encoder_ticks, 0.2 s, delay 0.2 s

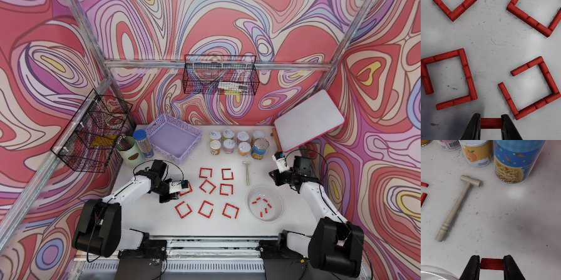R joints -12 72 42 -25 -23 -24, 317 -307 113, 60 26 -76, 33 -94 -6, 21. L joints -12 81 43 -43 25 67, 221 182 56, 4 -45 -89, -99 -15 3, 21. Camera -101 17 896, 63 0 -78, 0 -100 1
1913,2870,2522,1761,1791,1776,21,1907,2971,2533,1556,2335,2808,21

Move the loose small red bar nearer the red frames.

1819,3035,2482,2047,1574,1653,0,2115,3010,2482,1565,2541,3050,0
